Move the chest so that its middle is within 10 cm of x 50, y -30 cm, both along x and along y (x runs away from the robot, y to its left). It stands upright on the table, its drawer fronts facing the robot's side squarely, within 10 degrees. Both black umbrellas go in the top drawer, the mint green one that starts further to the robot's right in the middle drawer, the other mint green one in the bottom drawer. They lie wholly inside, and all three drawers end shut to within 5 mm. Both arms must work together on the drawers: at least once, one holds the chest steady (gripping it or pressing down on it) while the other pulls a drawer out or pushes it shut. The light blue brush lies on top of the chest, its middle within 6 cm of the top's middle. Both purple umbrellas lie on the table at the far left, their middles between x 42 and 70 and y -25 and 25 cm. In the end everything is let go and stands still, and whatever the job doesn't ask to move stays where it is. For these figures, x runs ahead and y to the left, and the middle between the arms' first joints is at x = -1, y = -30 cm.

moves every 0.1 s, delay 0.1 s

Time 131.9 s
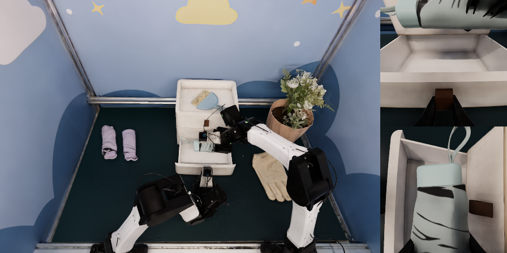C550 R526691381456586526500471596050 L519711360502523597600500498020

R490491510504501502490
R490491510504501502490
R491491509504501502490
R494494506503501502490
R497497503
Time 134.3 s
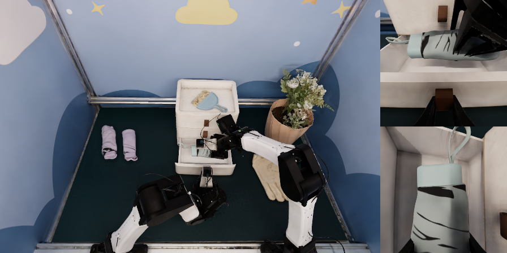C550 R524705383456586528502470595050 L519711360502523597600500498020

R509525499
R506519498
R504514496
R504509496498498501517
R504507495498498501517
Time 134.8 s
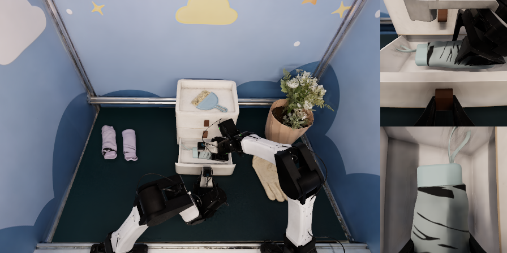C550 R525710384456585529503469595051 L519711360502523597600500498020

R505508494497499500515
R506510492496499499500
R507511491496499498500
R507510492496499498500
R505508493496500498500
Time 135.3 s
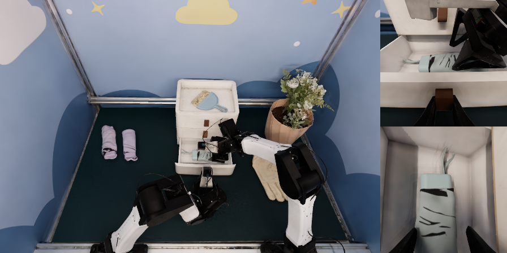C550 R525711384454584529502468595066 L519711360502523597600500498020

R503505495497500499500
R502493495
R502482496
R503462496
R503441497
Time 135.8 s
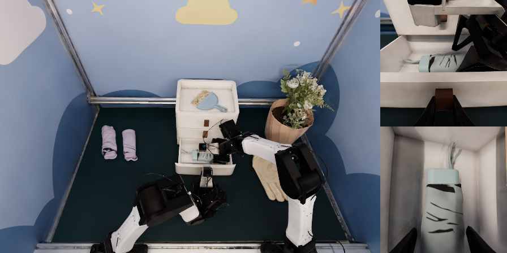C550 R526712382455586526501472596066 L519711360502523597600500498020

R510430496502500502500
R518427495502500504500
R528441492500500504500
R533455489498499504500
R533463486497498504500
